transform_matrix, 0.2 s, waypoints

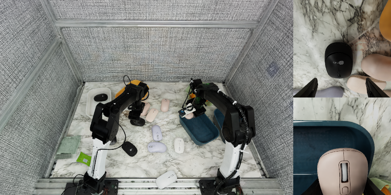R 396 -222 88, 9 4 -100, 89 44 9, 58. L 382 120 70, 1 0 -100, 96 -27 1, 77. Camera -130 69 881, 63 -1 -77, 0 -100 1
right matrix: -0.441 0.894 0.085 0.396 0.898 0.439 0.039 -0.222 -0.002 0.094 -0.996 0.088; gripper: 0.058
left matrix: 0.266 0.964 0.009 0.382 0.964 -0.266 -0.004 0.120 -0.002 0.009 -1.000 0.070; gripper: 0.077

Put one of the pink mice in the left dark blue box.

right matrix: -0.441 0.894 0.079 0.396 0.897 0.439 0.042 -0.222 0.003 0.089 -0.996 0.088; gripper: 0.036
left matrix: 0.262 0.965 -0.011 0.378 0.965 -0.262 0.006 0.122 0.003 -0.012 -1.000 0.068
